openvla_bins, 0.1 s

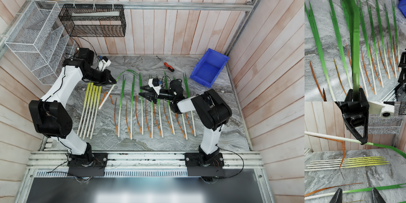R -56 -55 852, -99 -14 7, 16 -86 48, 33. L -205 -104 854, 59 18 78, 80 -12 -58, 9. Camera 895, 1 -48 -88

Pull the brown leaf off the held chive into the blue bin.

122 126 128 128 127 126 85 135 120 122 124 144 126 16
